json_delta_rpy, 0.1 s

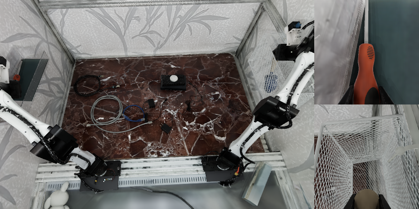R 414 -542 341, 69 -4 -72, -6 -100 0, 26. L 272 577 359, 64 27 -72, 13 -96 -25, 29. Camera -144 20 939, 47 -1 -88, -4 -100 -1

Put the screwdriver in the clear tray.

{"right": {"position": {"x": 0.1, "y": -0.4, "z": 1.2}, "rotation": {"roll": -0.5, "pitch": -0.1, "yaw": 0.1}, "grip": 0.43}, "left": {"grip": 0.45}}
